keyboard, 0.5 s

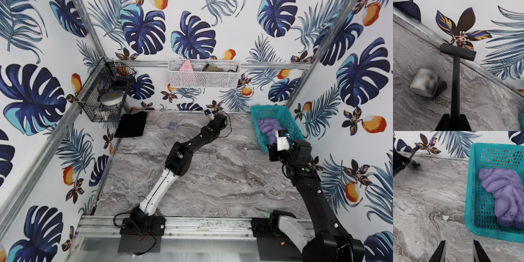R 379 676 450, -11 50 86, 99 -1 13, 27. L 144 805 728, 18 47 86, 80 -58 15, 9. Camera 881, 1 78 63, 100 -1 0

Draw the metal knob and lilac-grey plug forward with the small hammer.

L> f2 s1 x9
